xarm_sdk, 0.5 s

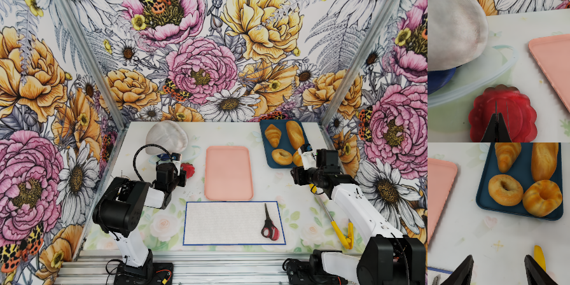R 339 -295 139, 66 11 -75, 17 -99 0, 59. L 414 208 47, 84 -23 -49, -25 -97 1, 2. Camera -131 53 886, 65 0 -76, 0 -100 -1
right.set_servo_cartesian([339.2, -294.9, 139.4, 180.0, -41.7, 9.6])
right.set_gripper_position(536)
left.set_servo_cartesian([413.7, 208.3, 47.0, 178.3, -60.4, -13.2])
left.set_gripper_position(19)

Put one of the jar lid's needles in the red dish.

right.set_servo_cartesian([339.1, -294.9, 139.1, 180.0, -41.7, 9.6])
right.set_gripper_position(545)
left.set_servo_cartesian([416.8, 209.3, 30.2, 180.1, -61.8, -12.1])
left.set_gripper_position(0)
